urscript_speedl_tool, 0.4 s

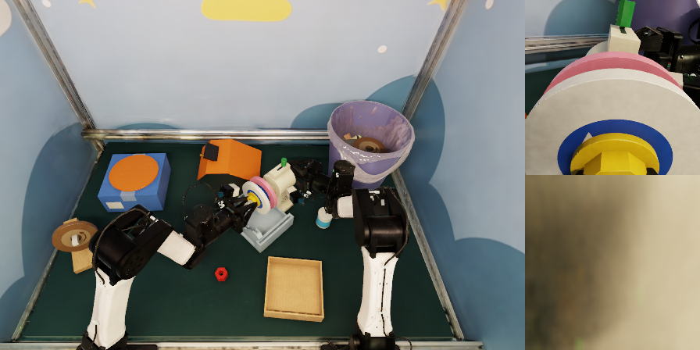R 119 772 675, -77 13 62, -9 -99 9, 51. L -26 771 538, 73 6 68, 68 -18 -71, 33. Camera 882, 1 76 64, 100 -2 0

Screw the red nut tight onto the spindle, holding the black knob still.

speedl(in_tool([0.000, 0.000, 0.000, 0.00, 0.00, 0.00]), a=5) # right
rq_move(229) # right
speedl(in_tool([-0.007, -0.001, 0.000, 0.00, -0.01, 0.00]), a=5) # left
rq_move(96) # left
